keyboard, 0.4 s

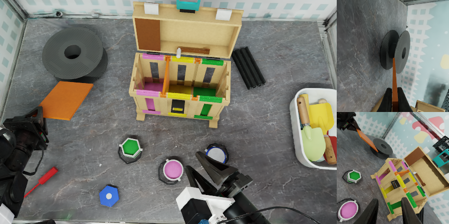R 51 464 54, -60 23 76, 53 -59 60, 36. L -348 594 208, -2 47 88, -2 -88 47, 6. Camera 729, -1 94 33, 100 1 0

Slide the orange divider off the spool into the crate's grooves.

R> a38 r13 s16 i6 q3 l4 L> d21 r20 s33 k2 e5 j1 x6
